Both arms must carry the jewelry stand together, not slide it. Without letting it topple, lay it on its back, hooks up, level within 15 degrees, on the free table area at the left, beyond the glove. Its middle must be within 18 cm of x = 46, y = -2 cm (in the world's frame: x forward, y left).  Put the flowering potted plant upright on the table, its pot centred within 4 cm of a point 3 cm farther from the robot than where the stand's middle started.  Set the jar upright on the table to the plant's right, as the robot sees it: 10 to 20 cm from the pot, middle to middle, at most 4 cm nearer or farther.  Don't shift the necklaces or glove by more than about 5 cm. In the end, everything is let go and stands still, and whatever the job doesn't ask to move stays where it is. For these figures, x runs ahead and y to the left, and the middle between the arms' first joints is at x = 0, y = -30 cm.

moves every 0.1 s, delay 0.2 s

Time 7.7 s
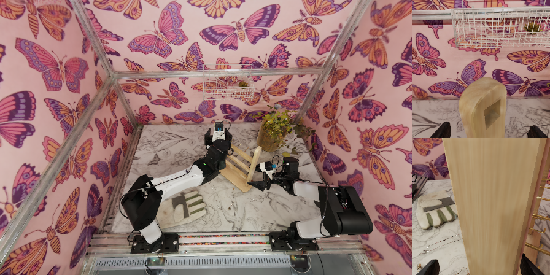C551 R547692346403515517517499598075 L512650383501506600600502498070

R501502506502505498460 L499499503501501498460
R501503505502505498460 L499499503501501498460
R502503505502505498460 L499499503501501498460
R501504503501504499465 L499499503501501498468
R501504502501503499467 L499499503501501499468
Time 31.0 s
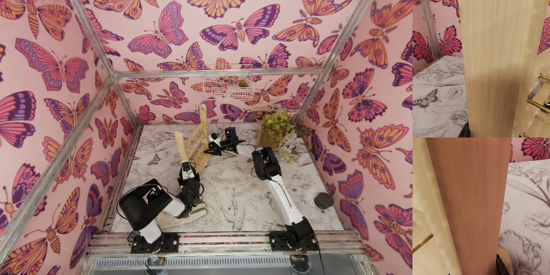C551 R491717401403519486487511599028 L470690361473508596596500528031

R527473494493508488490 L497489514490514480490
R528479491491509488490 L497496514488515479490
R526478490490509488490 L497497513488515479490
R522474490491509489490 L497494513488515479490
R518470490492509490490 L496491513489515480490
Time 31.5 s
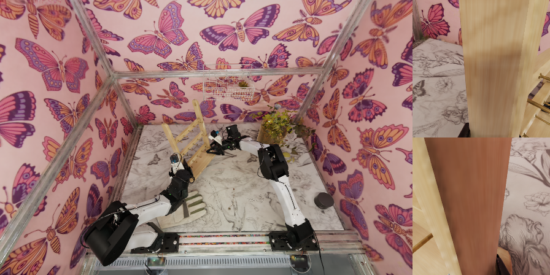C551 R497714397408539493504526596028 L465688364488526596597482517031

R515467490492510491490 L495490512489515481490
R512465491493510492490 L494489512489515482490
R508465491493510493490 L493489512489515482490
R505466491492510493490 L492490512488515483490
R502468493492511494490 L492492514488515483490
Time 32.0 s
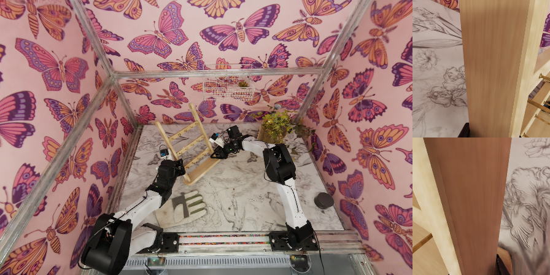C551 R504716388420560496528543586028 L461693367512547587591460509031

R500469494492511494490 L492493515488515483490
R497470495492511495490 L491494515488514484490
R494471495492512495490 L490494515487514484490
R490472497491512496490 L489494516487514485490
R487473498491512496490 L487495516486513485490
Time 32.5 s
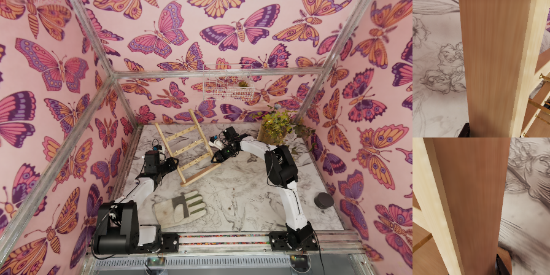C551 R505715379433574492550553568028 L456699370536562569583444507031

R484474499490511497490 L487496516486513485490
R481477500490511498490 L485498516485512486490
R477482500488511499490 L483502515484512487490
R475488499486511500490 L481506512481511489490
R473492499484511501490 L480510509478511489490
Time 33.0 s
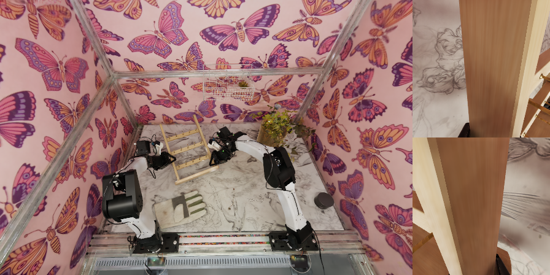C551 R503713372444582487571555544028 L451705376558568545574433507031

R473493498483511502490 L480511507477510490490
R473494499484510503490 L482510504478509491490
R475494499485508504490 L483508500480507493490
R478493499487506506490 L485505496481505494490
R481490500490504507490 L488499494485503495490
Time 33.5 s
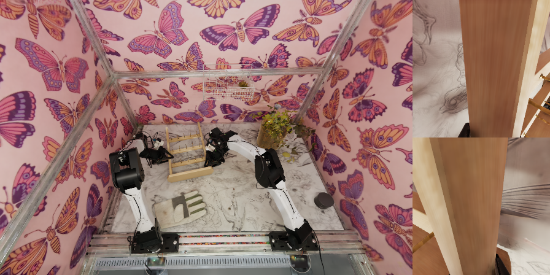C551 R496716370449583478582554518028 L445714384570569518569428511031

R484492500494502508490 L491497492488501496490
R487493503496500509490 L492496491490499497490
R487495505498500510490 L492496492492498498490
R487497507499500510490 L492497494493498498490
R487498508500500510490 L492497495493498498490
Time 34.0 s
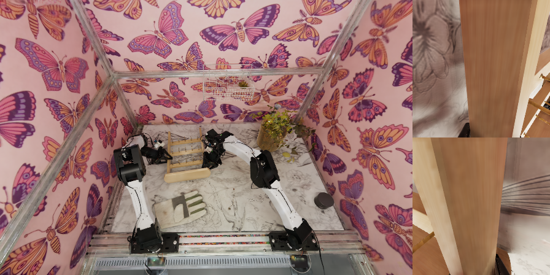C551 R493718368451583472585553506028 L443720384573568506567427515031

R487500508500500510490 L492499496494498498490
R487502509500499510490 L492501496494498498490
R488501508500499510490 L493501495494498498490
R488501508500499510490 L493501495494498497490
R488501508500499510490 L493501495494497497490
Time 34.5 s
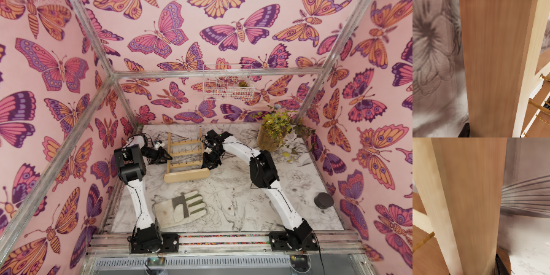C551 R493719367451582472585553505028 L443720385572569505568428515031

R489501508500499510490 L493501495494497498490
R489501508500499510490 L493501494494497498490
R489501508500499510490 L493501494494497498490
R489501508500499510490 L493501494494497497490
R489501508500499510490 L493501494494497498490
R489501508500499510490 L493501494494497498490
R489501508500499510490 L493501494494497498490
R489500507500499510530 L493500494494497497530
R489499507500499509530 L493500494494497498530
R489497507500499509526 L494498495494497498526
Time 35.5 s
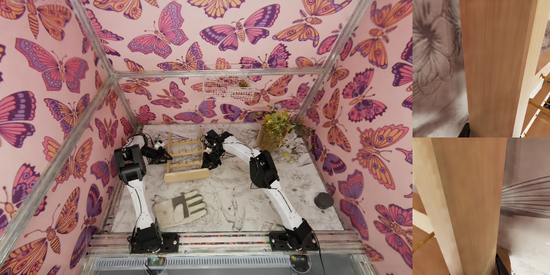C551 R493719367450582472585553505029 L443720385573569504567428515032

R495490501499498505500 L494497497496499501500
R498483498499498504500 L492493499500500501500
R500478498499498503500 L489491500503500502500
R509463502499498502500 L481483498510499502500
R517448506499498502500 L474474496516499503500
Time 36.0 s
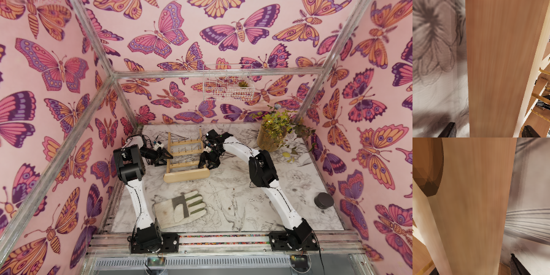C551 R491721371445579473581558505056 L442719383576565504564425518060

R526444508501497501495 L476471493515499504500
R535450503501497499495 L480469495514500505500
R539461497501496497500 L487473496510501505500
R542466492503495495494 L492481495506501504500
R544460492507495495494 L494487494503501504500
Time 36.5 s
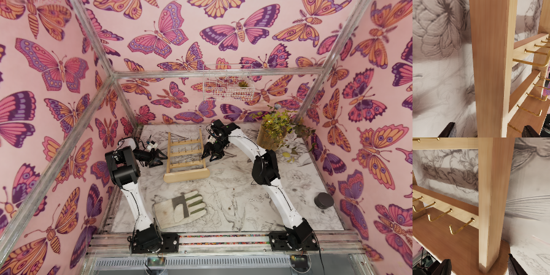C551 R497708378443579477580560506052 L436714380577563513562422511060

R546453494511494495500 L495487494501500504500
R533454496511495498500 L494487495501500504500
R534458495512494497500 L494486496501499504500
R538466490511494496500 L493486495501499504500
R545468487512494494500 L493486495501499504500
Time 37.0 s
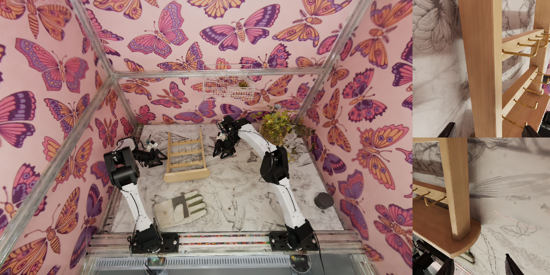C551 R512702378449584480584554510047 L436713379577562513562422508060

R535468492512495497500 L493486496501499504500
R535467495514495497500 L493486496501499504500
R536470493514494497500 L494486496501499504500
R542473487513494495500 L494487495501499504500
R533473491511495496500 L494487496501499504500
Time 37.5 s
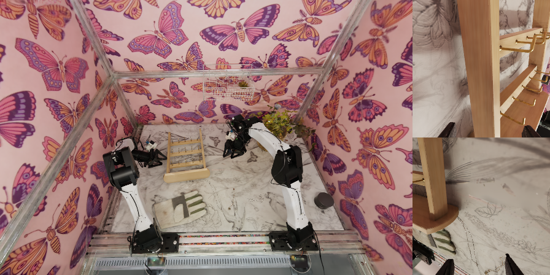C551 R526699376456588484587547517047 L436712378577562513562422508060

R534474493513495496500 L493487496501499504500
R536477493514495496500 L493487497501499505500
R544480488513495494500 L493487496501499505500
R534478492512496496500 L494487496501499505500
R534478496513496496500 L493487496501499505500
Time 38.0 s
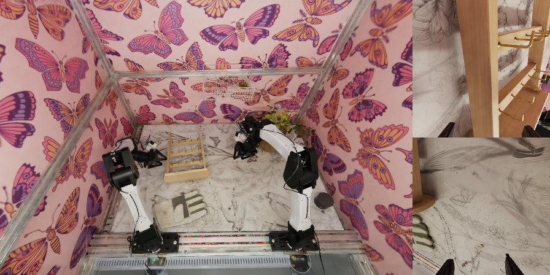C551 R540697372462592491589539523047 L436711377577562514562422509060

R536482495514496495500 L493488497501499505500
R544485492514497493500 L493488497501499505500
R534482495512497495500 L493489497501499504500
R534482498513498495500 L493489497501499505500
R535484499514498494500 L492489496501499505500
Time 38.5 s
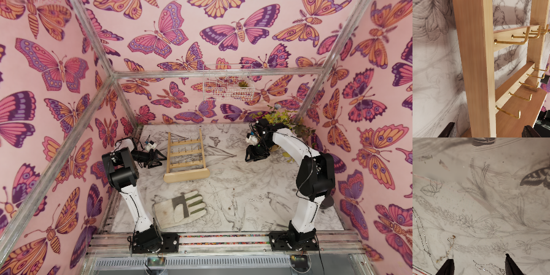C551 R556697370469595500592530526047 L437710377577562514562422508060

R543488496514499493500 L493488496502499505500
R533484498513499494500 L492488497502499505500
R533483501514499494500 L492488498502499505500
R535484502515499493500 L492489499502499505500
R543487500515500492500 L493489498502499505500
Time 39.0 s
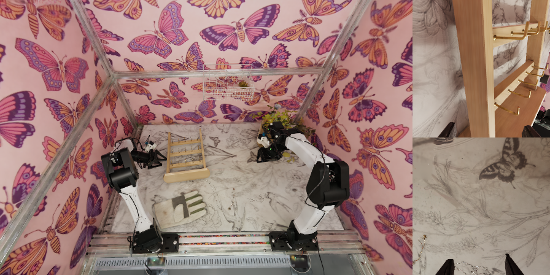C551 R570698369475596511594521526047 L436710376577562514562422509060

R534485501513500493500 L493489498502499505500
R533484503513500492500 L492488498503499505500
R534484504514500491500 L492488499503499505500
R542485503515502490500 L492488499503499505500
R534484502513502492500 L492489500503500505500
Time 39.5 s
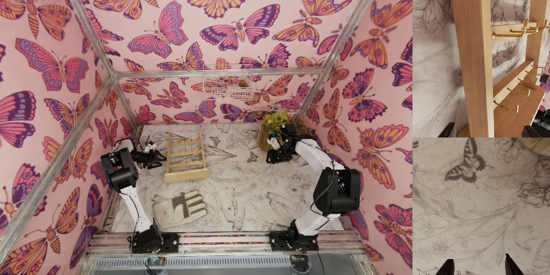C551 R584699370483596522596512525047 L437709375577562514562422509060

R533482505513502492500 L493489499503500505500
R535482507514502491500 L493489499503499505500
R543482507515504490500 L492489499502499505500
R534482505513503491500 L492489499502499505500
R531480512514502492500 L492489500503499505500
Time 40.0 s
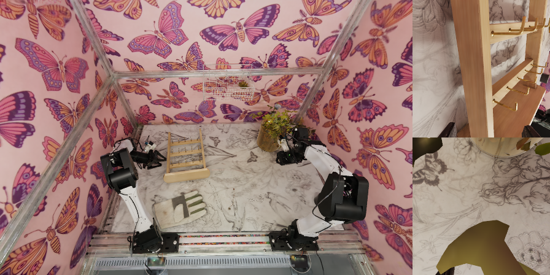C551 R598700371493594533598501519047 L437709375577562514562422508060

R532479518516501493500 L492488499503499506500
R539480521518503493500 L492488498503499506500
R530481516515502494500 L492488499503499506500
R523482523515499496500 L492489500503499505500
R521481531517498498500 L492491499502499505500
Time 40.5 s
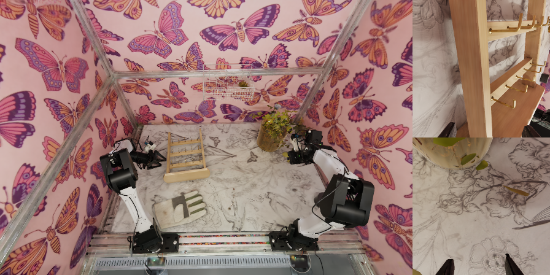C551 R614699374503589546599491510047 L437708374577562515562422508060

R526483538519499499500 L492491499502500505500
R520484530515499499500 L492491499503500505500
R516480536517496500500 L492490499503500505500
R514476543519494501500 L492490498502499505500
R518476550522494502500 L492489498502499505500
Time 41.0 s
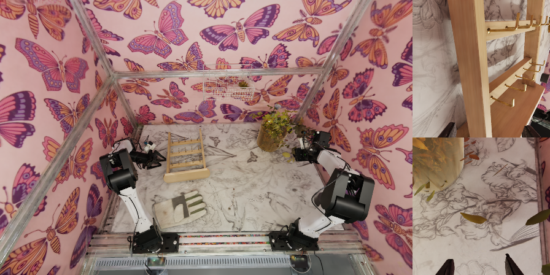C551 R623700382506582557599490505047 L436708374577562515562422507060

R514475541518495501500 L493489498502499505500
R510474542519494501500 L493489498502499505500
R508472547521492502500 L493489498502500505500
R510474552522491503500 L493490498502500505500
R510479553523490505500 L492490498502500505500
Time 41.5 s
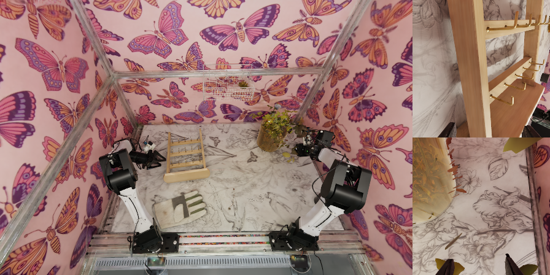C551 R629702395500573568600494507047 L436708373577562515562422507060

R507480553523488506500 L492489497502499505500
R503477547522489505500 L493489497502499505500
R499479547523487506500 L493489497501499505500
R497481547523485507500 L493489498502500505500
R497480540520487506500 L493490498502500505500
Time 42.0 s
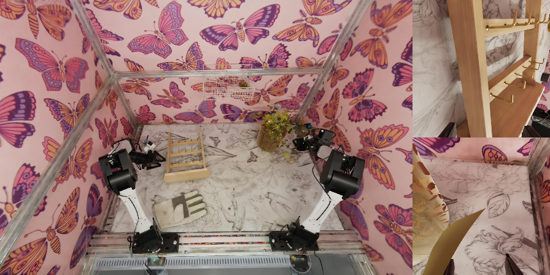C551 R633706411488559580599500515047 L436707373577562516562422506060

R495484534519486506500 L493490498501500505500
R493483528518486505500 L493489498501499505500
R493483529518486504500 L493489497501499505500
R494482522514489503500 L493489498501499505500
R493482517513490503500 L493489497501499505500
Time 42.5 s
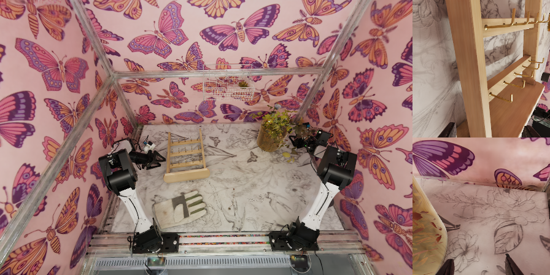C551 R632711424472543586596506529047 L436707373577562516562422506060

R494481514512491502500 L493490497501499505500
R495482514511491502500 L493490497501499504500
R496485512509492502500 L493490497501500504500
R496486511509493501500 L493490498501500505500
R496486510508493501500 L493490498501500504500
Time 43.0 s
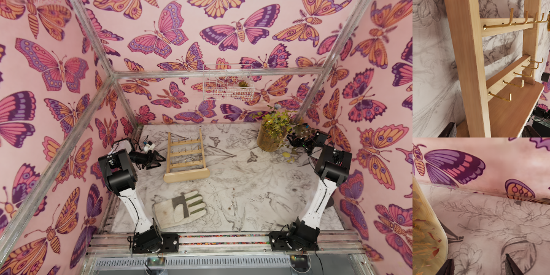C551 R630713428462534586592508538047 L436707373576562516563422505060

R496486510508493501500 L493490498501499505500
R497485510508494501500 L493490498501499505500
R498483508507495500500 L493491498501499505500
R499482506506496500500 L493491498501499505500
R500480506505497499500 L493491498501499505500
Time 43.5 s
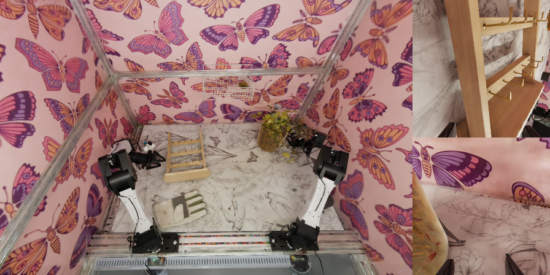C551 R628716430456529585590509543047 L436707373577562516562422505060

R501480506505498499500 L493490498501499505500
R501482506505498499500 L493490498501499505500
R501482505505498499500 L494492499500499504500
R500483505504498499500 L494495498499499504500
R501483505504498499500 L494497498499500504500
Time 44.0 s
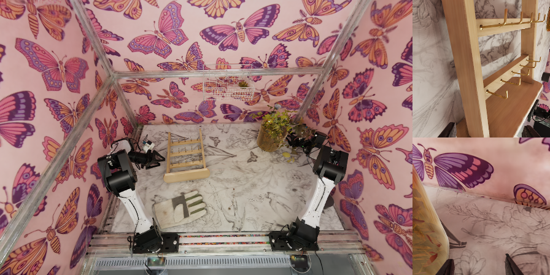C551 R628715431455528585589509545047 L436705373576563517563422504060

R501484505504498499500 L495497498499500504500
R501484505504498499500 L495497498499500504500
R501484505504498499500 L495497498499499504500
R501483505504498499500 L494497498499499504500
R501484505504498499500 L495497498499500504500
R501486504503499499500 L495497498499500504500
R500489503 L495497498499500504500
R500489502 L495497498499499504500
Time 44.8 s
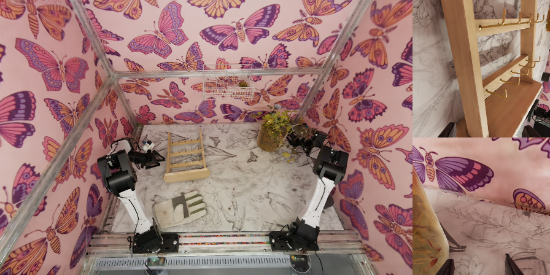C551 R628714431454527585589508545047 L436705373576563517563422504060

R500489502 L495497498499499504500
R500489502 L495497498499499503500
R500490502 L495497499499499503500
R500490502 L495498499499499503500
R500490502 L496498499499500503500
R500490502 L496498499499500503500
R500490502 L496498499499500503500
R500490502 L495498499499500503500
R500490502 L495498499499500503500
R500490502 L496497500
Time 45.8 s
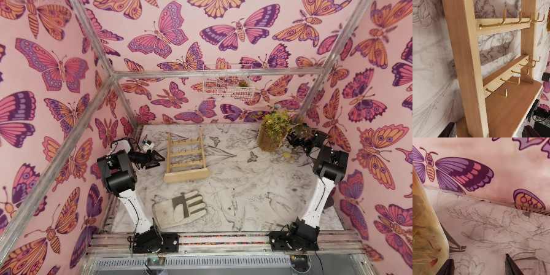C551 R628714431454526585589508545047 L435705372576563517563423504060

R500491502 L496497501
R500491502 L496497501
R500492502 L496497501
R500492501 L496497501
R500492501 L496497501
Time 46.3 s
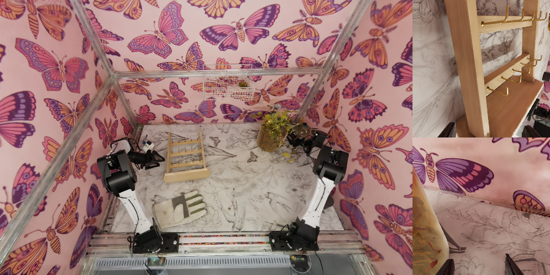C551 R628713431454526585589507546047 L435705372575564516564423505060

R500493501 L496497502
R500493501 L497497502
R500493501 L498498501
R500493501
R500493501
R496496505501499500500
R491499510
R481506519502493501500
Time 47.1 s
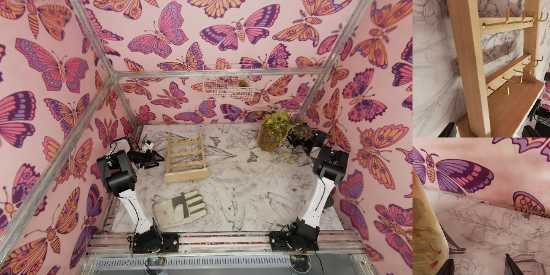C551 R628713432454526585589507546047 L435705372575565516565424505060

R473516525501487502500 L499498500
R472524519499488503500 L500498500
R467531514496483505500
R468530512495479505500
R469523515497478504500
